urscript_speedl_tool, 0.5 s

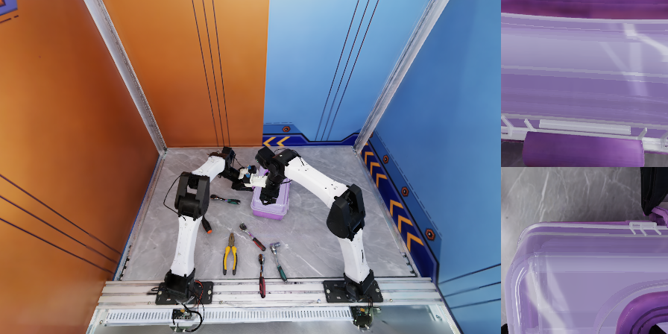R 66 739 479, -18 98 7, 22 -3 98, 80. L 0 813 581, 76 64 -9, -14 2 -99, 46. Camera 873, 0 76 65, 100 1 0

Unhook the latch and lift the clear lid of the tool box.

speedl(in_tool([0.001, 0.001, 0.000, 0.00, 0.00, -0.01]), a=5) # right
rq_move(48) # right
speedl(in_tool([0.003, 0.002, 0.003, -0.01, 0.02, -0.01]), a=5) # left
rq_move(255) # left
